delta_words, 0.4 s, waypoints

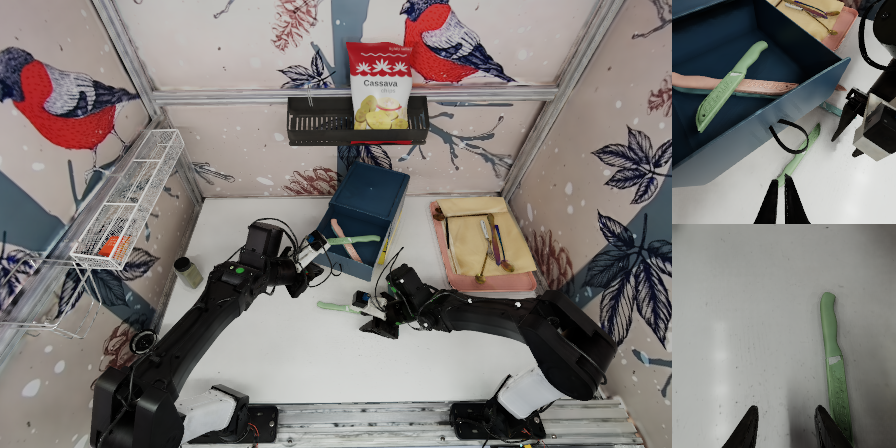R 73 820 350, -68 73 11, 16 0 99, 42. L -48 669 413, 66 63 41, 51 2 -86, 4. Camera 884, 0 77 64, 100 0 0

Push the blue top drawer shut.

R right 0 tipaway 0 open 1 L left 6 up 7 away 4 tipaway 2 ccw 2 tipright 1 close 1
